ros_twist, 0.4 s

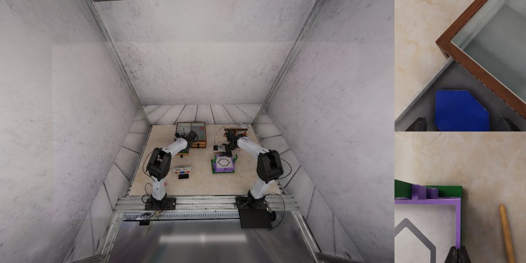R 316 -136 103, -1 42 -91, 100 2 0, 4. L 405 189 103, 45 38 -81, 65 -76 0, 69. Camera -117 59 902, 65 -1 -76, -1 -100 0

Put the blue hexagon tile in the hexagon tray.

right_twist: {linear: {x: 0.000, y: -0.001, z: -0.013}, angular: {x: 0.00, y: 0.00, z: 0.00}}
right_gripper: {position: 0.000}
left_twist: {linear: {x: 0.000, y: 0.001, z: -0.001}, angular: {x: 0.00, y: 0.00, z: 0.00}}
left_gripper: {position: 0.069}
